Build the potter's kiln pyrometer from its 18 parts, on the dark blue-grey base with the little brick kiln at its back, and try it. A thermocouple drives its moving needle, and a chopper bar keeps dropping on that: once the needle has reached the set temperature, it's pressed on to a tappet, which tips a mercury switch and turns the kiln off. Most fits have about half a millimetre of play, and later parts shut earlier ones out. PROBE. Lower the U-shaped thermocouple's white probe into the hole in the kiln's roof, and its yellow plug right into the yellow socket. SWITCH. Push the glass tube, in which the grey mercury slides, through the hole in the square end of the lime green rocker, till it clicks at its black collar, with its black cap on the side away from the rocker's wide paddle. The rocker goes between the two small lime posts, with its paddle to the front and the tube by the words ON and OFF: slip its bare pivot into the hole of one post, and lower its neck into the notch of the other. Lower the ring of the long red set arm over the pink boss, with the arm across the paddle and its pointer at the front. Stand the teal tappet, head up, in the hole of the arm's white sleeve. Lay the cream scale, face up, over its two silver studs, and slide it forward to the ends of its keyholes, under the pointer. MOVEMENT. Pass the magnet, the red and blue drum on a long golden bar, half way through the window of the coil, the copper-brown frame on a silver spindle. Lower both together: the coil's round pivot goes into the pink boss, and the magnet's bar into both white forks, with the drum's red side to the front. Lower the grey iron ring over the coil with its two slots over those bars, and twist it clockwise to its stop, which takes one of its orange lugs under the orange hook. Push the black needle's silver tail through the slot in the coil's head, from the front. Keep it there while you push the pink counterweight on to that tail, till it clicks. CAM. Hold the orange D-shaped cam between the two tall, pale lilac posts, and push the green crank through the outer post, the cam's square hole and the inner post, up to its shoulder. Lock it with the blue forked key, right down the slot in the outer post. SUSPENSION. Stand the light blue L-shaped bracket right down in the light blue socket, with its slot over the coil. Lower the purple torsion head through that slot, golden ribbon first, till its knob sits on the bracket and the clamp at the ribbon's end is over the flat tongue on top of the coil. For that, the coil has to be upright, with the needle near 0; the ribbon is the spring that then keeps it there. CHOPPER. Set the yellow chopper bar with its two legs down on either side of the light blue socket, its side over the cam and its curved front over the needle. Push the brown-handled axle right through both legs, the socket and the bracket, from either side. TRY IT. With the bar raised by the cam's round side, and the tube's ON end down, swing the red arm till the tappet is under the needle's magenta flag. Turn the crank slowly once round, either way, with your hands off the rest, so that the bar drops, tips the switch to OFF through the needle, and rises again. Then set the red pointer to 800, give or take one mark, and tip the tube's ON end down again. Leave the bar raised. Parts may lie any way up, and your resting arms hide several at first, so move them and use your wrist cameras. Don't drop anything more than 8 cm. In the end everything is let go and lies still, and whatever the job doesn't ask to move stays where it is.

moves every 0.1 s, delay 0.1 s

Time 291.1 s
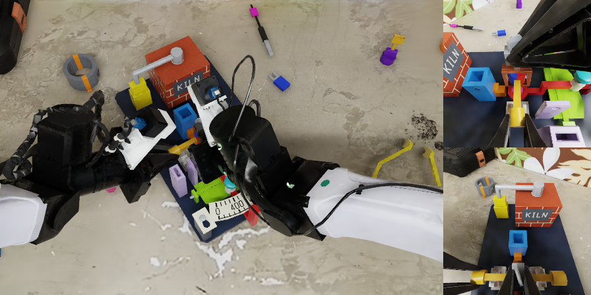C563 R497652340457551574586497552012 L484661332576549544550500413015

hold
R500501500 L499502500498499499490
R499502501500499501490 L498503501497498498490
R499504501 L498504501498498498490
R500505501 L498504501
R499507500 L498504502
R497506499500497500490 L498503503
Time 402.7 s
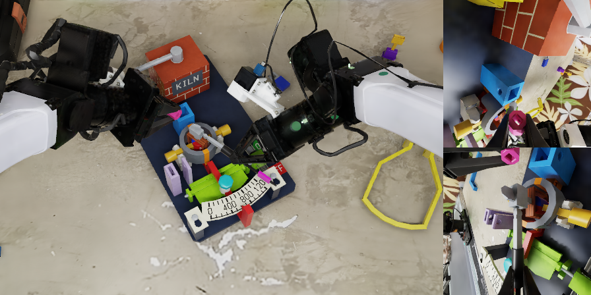C563 R510659327425564484546568558011 L485654345564567538542428555017

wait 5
R498500502501500500490
R496499504
R494499504
R494499505502500501490
R497500503
R499500502501500500490
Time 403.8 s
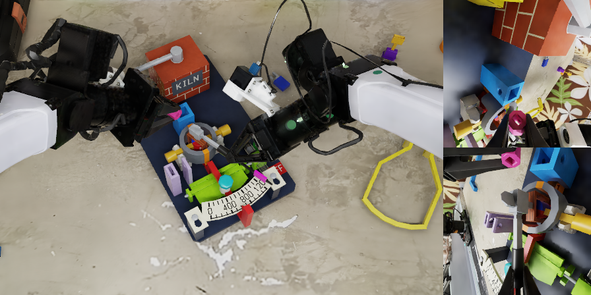C563 R508659327425564484545568558011 L485654345564567538542428555017

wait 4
R499499503502500501490
R497498505
R495497507503500502490
R493497508503500502490
R493496508503500502490
R493497509503500501490
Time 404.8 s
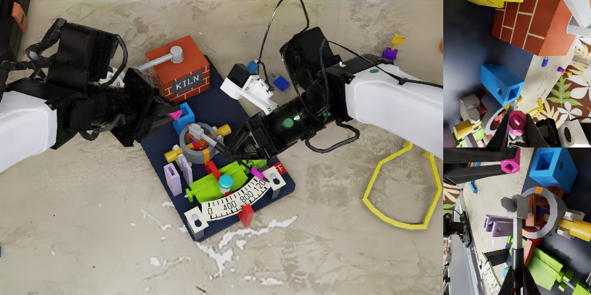C563 R507659329424564484545568558011 L485654345564567538542428555017

R492497509
R493497509
R493497509
R493497510
R494498509
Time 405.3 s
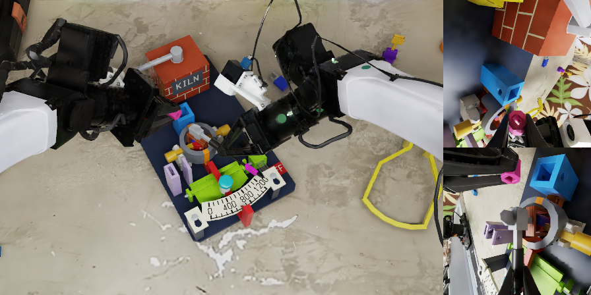C563 R504659330424563484545568558011 L485654345564567538542428555017

R492498510503501500490
R492499510503501500490
R493499509
R496500508
R497500506503500500490
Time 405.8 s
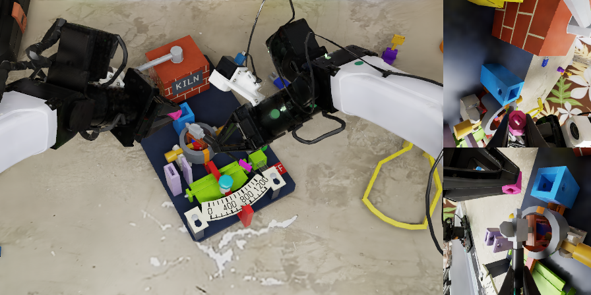C563 R502658332424563484545568558011 L485654345564567538542428555017

R498502504501500498490
R498503502499500497490
R498502503500500498490
R499502502501500499490
R501502502
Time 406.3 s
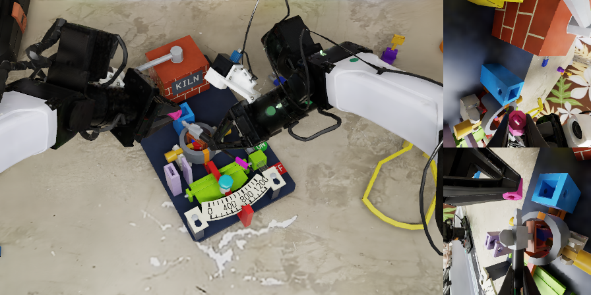C563 R501658333424563483545568558011 L485654345564567538542428555017

R501502502
R501502502
R501502501
R501502502
R501502502
R501502501
R501502501
R501502501
R501502501
R501502501
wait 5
R500500500
hold
hold
hold
R501497499500500501490 L501503500501497501490
R503494498500499503490 L502505499501494501490
R503493498500499503490 L501507499502492502490
R502496498 L501509496500495502490
R501499498500499501490 L500509497500497501490
R500502498500500500490 L499509498499499501490
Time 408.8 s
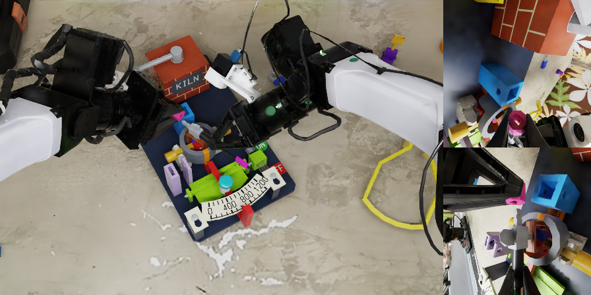C563 R501658333424563484545568558011 L486654345563566541540427556017

R501502498 L499509497
R501502499 L498510496
R502502500 L498510496
R502502499 L498510496
R502502499 L498510496
R502502500 L498510496
R502502500 L499508497
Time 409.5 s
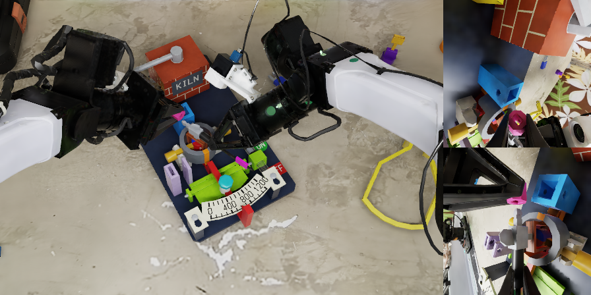C563 R501658333424563484545568558011 L486655345562566541540427556018

R502502500 L500504499
R502502500 L501502500
R502502500
R502502500
R502502500
R502502500 L500502500
R502502500 L500502500
R502502499 L500502500
R502501500 L500502500
R502501499 L500502500
hold
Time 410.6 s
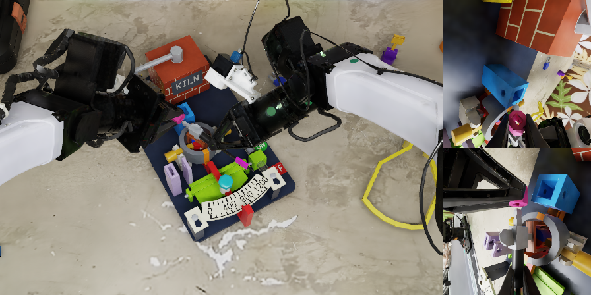C563 R501659333424563484544568558011 L486656344562567541540428557018

hold
hold
hold
hold
R501496499498500501490 L499501500501502499490
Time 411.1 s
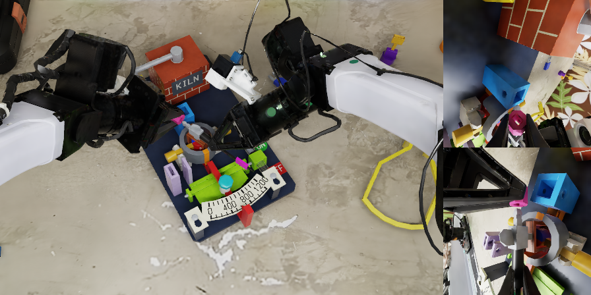C563 R501659333424563484544568558011 L486656344562567541540428557018

R501493499497500503490 L499503499
R501491498497500504490 L498504499501503499490
R499494497497500502490 L500502498500503500490
R499497497498500501490 L501499499
R499500497498500500490 L501497500501501499490
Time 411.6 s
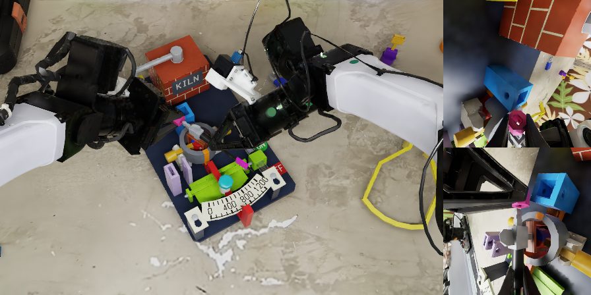C563 R501659333424563484544568558011 L486657344562567541541428556018

R499499498 L501497500
R500499498 L500497500
L500497500
L500497500
L500497499
L500497499
L500498499
L500498499
L500498500
L499498500
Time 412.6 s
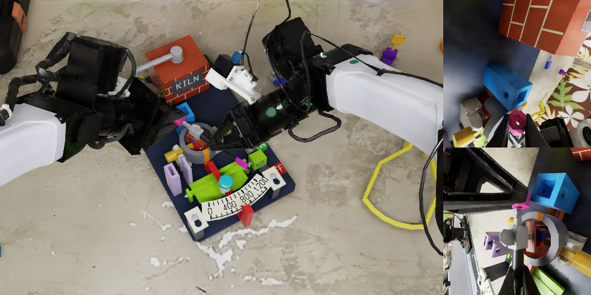C563 R501659333424563484544568558011 L487657344563567540541428556018

L499497500
L499498500
L499497501
L499497501
L500497501
L500497501
L499497501
L499497501
L500498501
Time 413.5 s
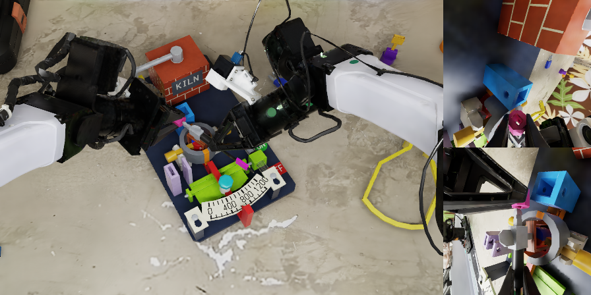C563 R501659333424563483544569557011 L487657344563566540541428556018

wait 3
L500500499499500501490
L500499498499501502490
L500499498
L501498499
L501496501
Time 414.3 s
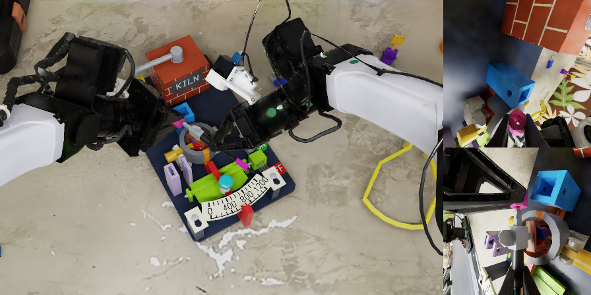C563 R501659332424563483544569557011 L486657343562568539542429556018

L502495502
L502495502
L502495502
L502496502
L501498501
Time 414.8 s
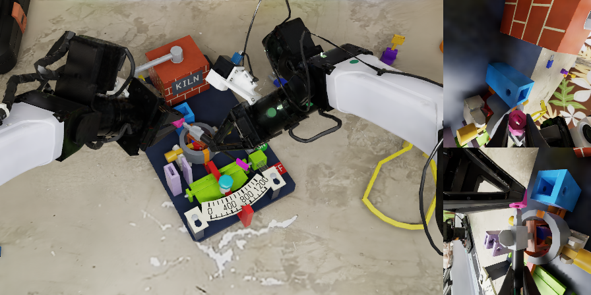C563 R501659332424563483545569557011 L486657343562568539542429556018

hold
hold
hold
L502500499500498499490
L505501498500497497490
L507502495500498497490
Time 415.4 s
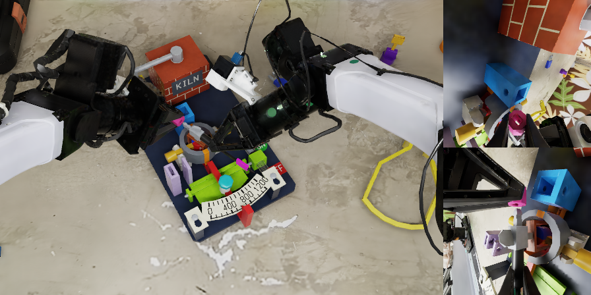C563 R501659332424563483545569557011 L486656343562568540542429556018

L508504493
L505507492
L504506493498500500490
L503506493
L503506493497502500490
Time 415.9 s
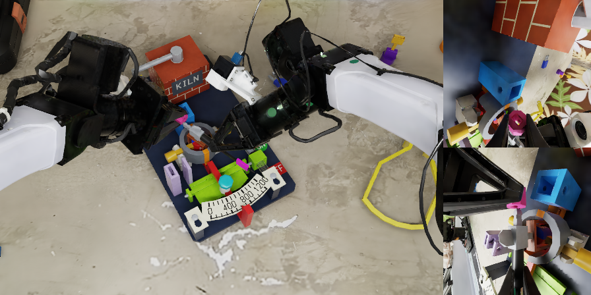C563 R501659332424563483545569557011 L488655344562566543540427555018

L503506493497502500490
L504506493497502500490
L503505493497502500490
L503505493497502500490
L503505493497502500490
L503505493
L503505494
L503505494
L503505494
L503505494
L503504494
R499499500501499500490 L496502502500500500490
R499498499501498501490 L492499509502500500490
R499497499 L488498514503499500490
R500497499 L488497515504499500490
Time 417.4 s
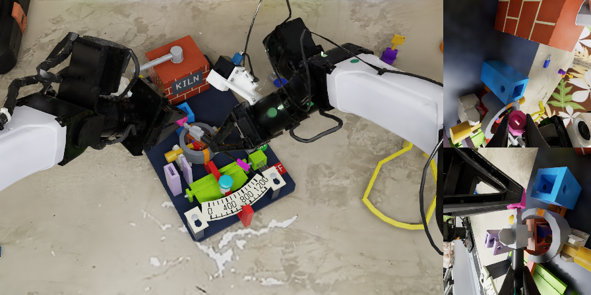C563 R501659332424563482545570556011 L487656343562567541542428555018

R499497500 L485497519504498500490
R499498500 L484498521504497500490
R499498500 L484498521504496500490
L486497519504496500490
R499500500 L489497517503496500490
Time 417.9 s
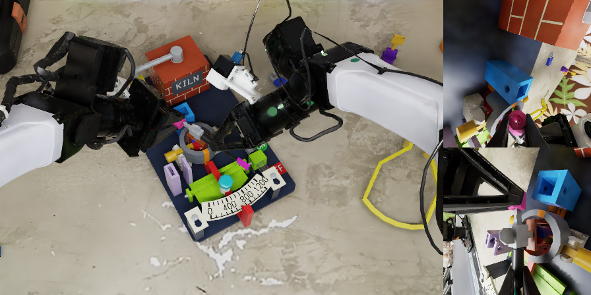C563 R501658332424563483544569557011 L487656342563567539543428555018

R500501500499500500490 L491498514503497500490
R500502501 L493498512502497500490
R499503501 L494498511502497500490
R499503501 L493498512502497500490
R499502502 L493497513503497499490
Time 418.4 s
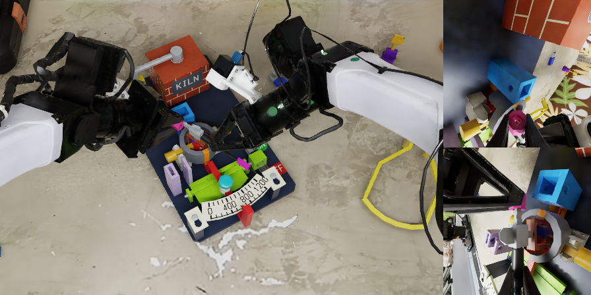C563 R501658332424563482544569557011 L486657342563568537543429556018

R499502502 L493497514503497499490
R499502502 L493497514503497499490
R498502502 L493497514503497499490
R499502502 L493497514503497499490
R499502501 L495497513503497499490
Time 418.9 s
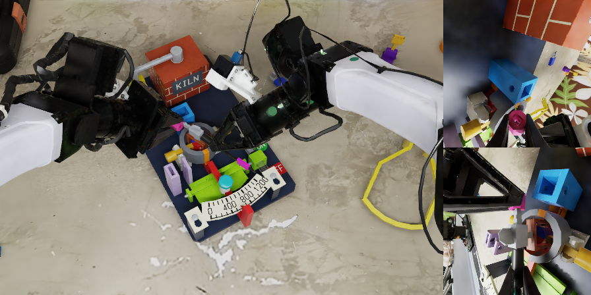C563 R501658332424563482544569557011 L486657342563568537543429556018

L496496511503498500490
L497495510504498500490
L497495509503498500490
L496496508503498500490
L496498506502498501490
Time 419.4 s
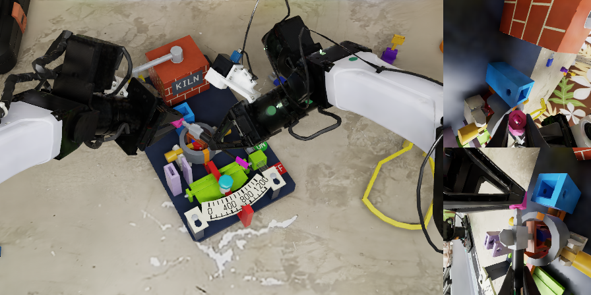C563 R501659333424563483544569558011 L486657343564567538542428556018

L498499504
L499500502
L499501502
L499502501
L499502500
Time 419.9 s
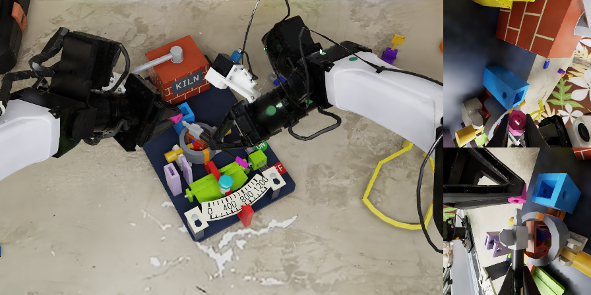C563 R501659333424563483544569557011 L485656345563566540541427555018

hold
hold
hold
hold
hold
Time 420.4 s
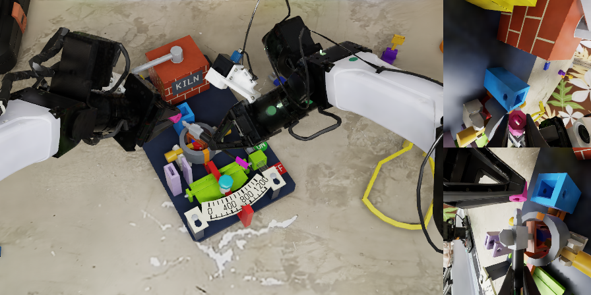C563 R501659333424562482544570557011 L485656345563567541542428555018

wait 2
L502500497
L504500496499499501490
L503500497
L502500497
L501499497
L500499497
L501499497
L501499497
L501499497
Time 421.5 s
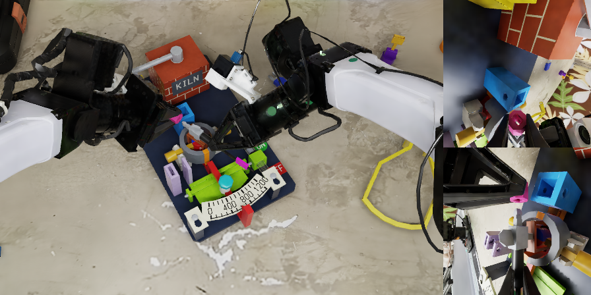C563 R501659333424562482543570557011 L485656345562567541542428555018

L500499497
L500499498
L499499499
L500498499
L500498499
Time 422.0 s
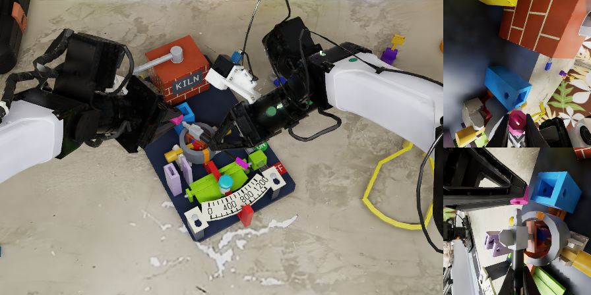C563 R501659333424562482543570557011 L486657344562568540541429556018

L500498499
L500498500
L500498500
hold
hold
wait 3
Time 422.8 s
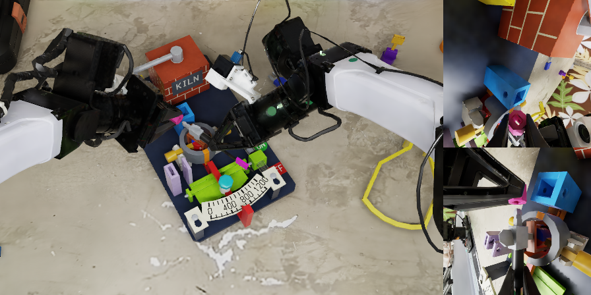C563 R501659333424562482543570557011 L486656344562568540541428556018

hold
L501503498501500500490
L502505496502499500490
L504505494
L505502496
L506498499
L508497498
L508495499
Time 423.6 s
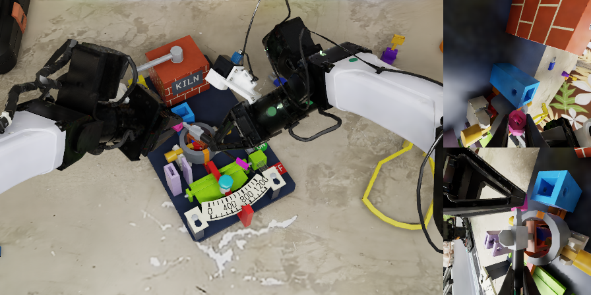C563 R501659333424562482544570557011 L486658342560568542542429556018

L508493500
L508493500500502498490
L508493500500503497490
L508493500501503497490
L508493500501503497490
L508493500500503497490
L508493500500503497490
L508493500500503497490
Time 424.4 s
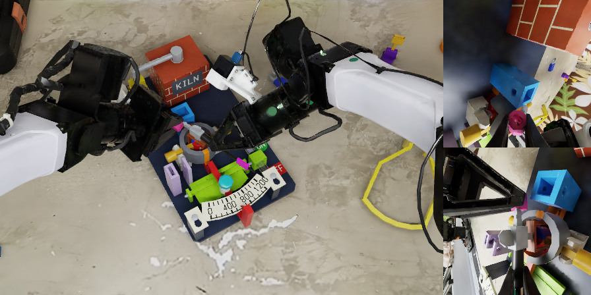C563 R501659333424562482544570557011 L486658342559569543542429557018

L507495499500503498490
L505498498
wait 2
R498498503502500501490 L505501495499502498490
R496496505503500502490 L508501491497503497490
R496495506504500503490 L510502489496504497490
R495495506504500503490 L512503486495505497490
